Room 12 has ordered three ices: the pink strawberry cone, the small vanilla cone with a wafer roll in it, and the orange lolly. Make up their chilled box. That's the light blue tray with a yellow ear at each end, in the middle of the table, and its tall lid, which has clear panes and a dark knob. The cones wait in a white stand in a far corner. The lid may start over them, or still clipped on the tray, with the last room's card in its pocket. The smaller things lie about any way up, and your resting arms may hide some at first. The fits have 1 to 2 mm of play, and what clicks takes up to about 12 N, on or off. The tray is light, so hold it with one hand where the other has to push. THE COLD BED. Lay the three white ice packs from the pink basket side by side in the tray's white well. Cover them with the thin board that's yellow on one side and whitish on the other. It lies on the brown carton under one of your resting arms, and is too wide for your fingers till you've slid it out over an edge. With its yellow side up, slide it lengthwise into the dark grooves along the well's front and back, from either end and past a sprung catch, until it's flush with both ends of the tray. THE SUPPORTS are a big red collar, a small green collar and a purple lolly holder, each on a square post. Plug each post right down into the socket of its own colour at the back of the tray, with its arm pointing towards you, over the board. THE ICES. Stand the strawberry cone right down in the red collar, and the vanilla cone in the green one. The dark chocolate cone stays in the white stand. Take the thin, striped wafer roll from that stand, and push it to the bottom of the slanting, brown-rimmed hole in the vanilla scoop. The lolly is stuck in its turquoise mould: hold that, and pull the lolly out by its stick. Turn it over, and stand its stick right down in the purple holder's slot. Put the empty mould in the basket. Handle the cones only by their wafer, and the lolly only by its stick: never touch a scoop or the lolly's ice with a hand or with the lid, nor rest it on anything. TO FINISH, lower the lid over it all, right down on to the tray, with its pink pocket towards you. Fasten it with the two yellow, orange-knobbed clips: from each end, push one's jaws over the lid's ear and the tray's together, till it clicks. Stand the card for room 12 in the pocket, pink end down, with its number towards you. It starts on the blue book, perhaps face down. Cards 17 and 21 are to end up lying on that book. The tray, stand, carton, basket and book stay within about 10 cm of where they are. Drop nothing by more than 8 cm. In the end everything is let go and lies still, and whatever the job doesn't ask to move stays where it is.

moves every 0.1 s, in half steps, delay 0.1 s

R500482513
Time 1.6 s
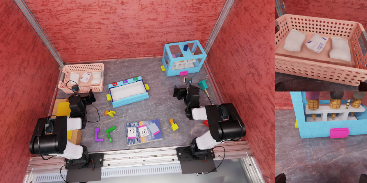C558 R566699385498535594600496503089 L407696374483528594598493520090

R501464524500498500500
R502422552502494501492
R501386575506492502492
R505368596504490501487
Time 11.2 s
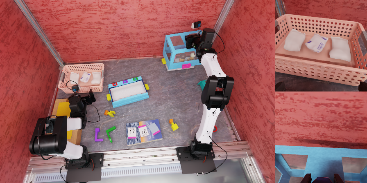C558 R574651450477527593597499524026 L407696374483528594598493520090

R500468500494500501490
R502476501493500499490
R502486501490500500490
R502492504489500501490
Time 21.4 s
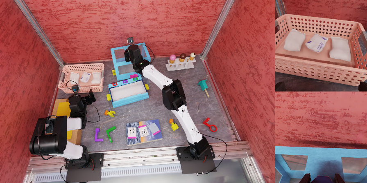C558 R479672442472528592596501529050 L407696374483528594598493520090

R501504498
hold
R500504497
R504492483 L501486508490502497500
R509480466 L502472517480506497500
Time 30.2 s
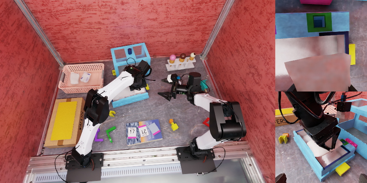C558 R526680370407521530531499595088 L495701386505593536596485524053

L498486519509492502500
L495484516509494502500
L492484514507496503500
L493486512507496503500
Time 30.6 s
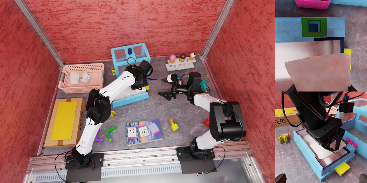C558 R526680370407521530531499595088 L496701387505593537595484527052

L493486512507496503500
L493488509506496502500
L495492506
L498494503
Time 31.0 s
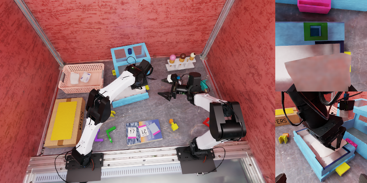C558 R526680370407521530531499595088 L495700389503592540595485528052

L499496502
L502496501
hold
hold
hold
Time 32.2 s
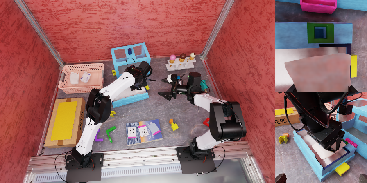C558 R526680370407521530531499595088 L494705389502592539595486529052

L505524504501502493500
L504528501501502493500
L503528500499502494500
L503528500
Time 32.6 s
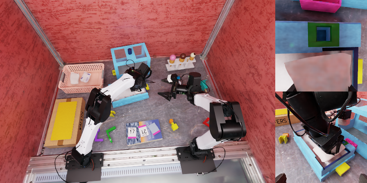C558 R526680370407521530531499595088 L494710390502592540594485529052

L503524500
L503520500
L500526497
L498528496
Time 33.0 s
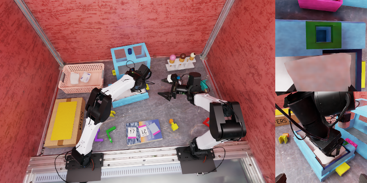C558 R526680370407521530531499595088 L494711390503591541594483529052

L499532494
L498534493
L499528494
L498524496
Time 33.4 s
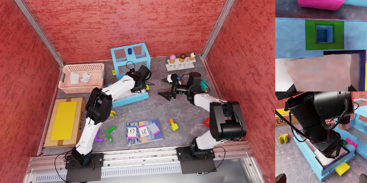C558 R526680370407521530531499595088 L494713390504591542594483529052

L498522496
L498522493494502498500
L498524493494502498500
L498524493494502498500
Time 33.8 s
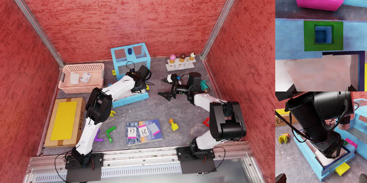C558 R526680370407521530531499595088 L494713391504591542594483529052

L497520495
L498512496
L498508499
L500506497
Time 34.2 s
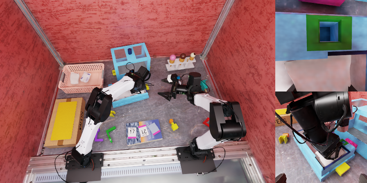C558 R526680370407521530531499595088 L494715390505592540594482529052

hold
hold
hold
hold
L500500500500502503515
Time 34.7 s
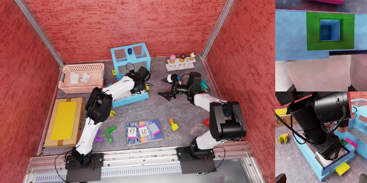C558 R526680370407521530531499595088 L494715390505592540594482529052

L500500500502502501515
L500500500502502501510
hold
hold
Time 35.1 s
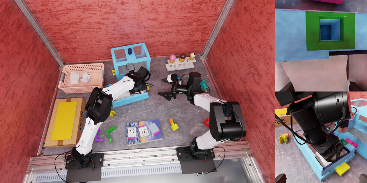C558 R526680370407521530531499595088 L494716390506592540594482528066

hold
L496476499
L493454497
L481418495
L470380496500500500500
L434352506502506501500
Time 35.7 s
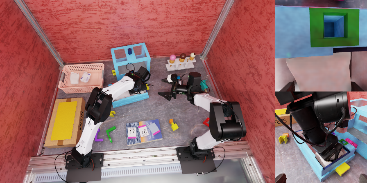C558 R526680370407521530531499595088 L493714389504593538595485528066

L400340510502512501500
L363356511499520504500
L348378511498526506500
L345404512497532507500
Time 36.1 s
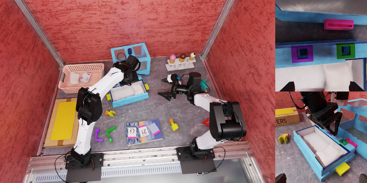C558 R526680370407521530531499595088 L477695393504592539596485525066

L349420513497536507500
L352434515499538507500
L354440519503540505500
L356454523506540505500
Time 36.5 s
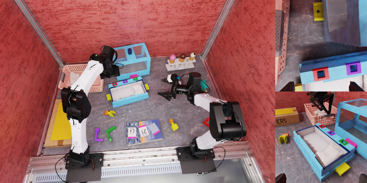C558 R526680370407521530531499595088 L445688399504593535599491513066

L361460530510542503500
L366476536512540504505
L372498541512540504505
L381528543509540505500
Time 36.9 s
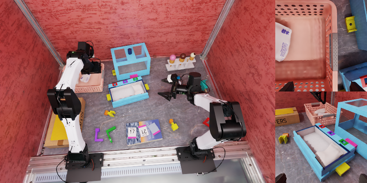C558 R526680370407521530531499595088 L418684405505592540600495500070

L386548547509538505500
L406546548510534503500
L421534547513532503500
L451514543514526501500
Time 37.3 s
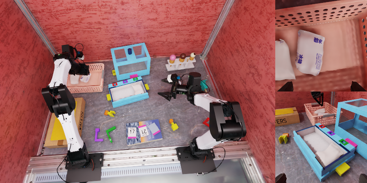C558 R526680370407521530531499595088 L398696410506592538599498488070

L471502533514522501500
L491492524512516497500
L503488518511512496500
L508486516509508495500
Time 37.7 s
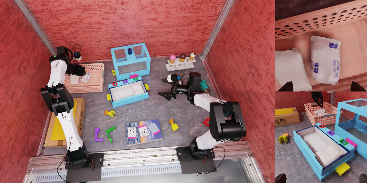C558 R526680370407521530531499595088 L393698413507591540598501481070

L507488513507504495500
L508488512507502495500
L507488511505502494500
L507490508504502495500
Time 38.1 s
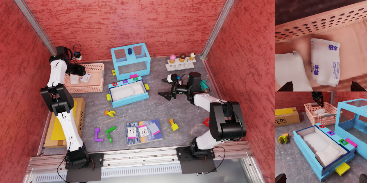C558 R526680370407521530531499595088 L393697414509590542598501479070

L505492507
hold
L502504497
L501506496
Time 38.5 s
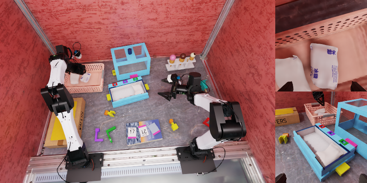C558 R526680370407521530531499595088 L394696415510589544598500478070

L501504496
L501502496
hold
hold
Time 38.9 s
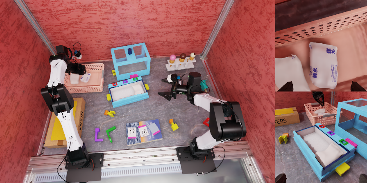C558 R526680370407521530531499595088 L394696415510590543598499478070

hold
L505518507
L510538513
L515570522
L515600530
L515604530
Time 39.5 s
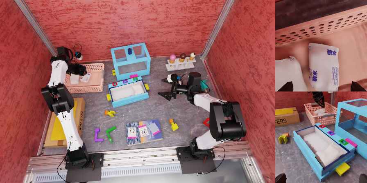C558 R526680370407521530531499595088 L394701416511590543598499478070

L512592527504498501500
L504562521507496503500
L499540520510496503500
L497518520510496503500
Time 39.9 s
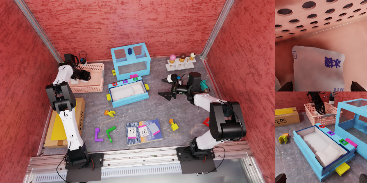C558 R526680370407521530531499595088 L396717417512591541598497478070

L499508517507496503500
L498506512
L501508506
L502508504
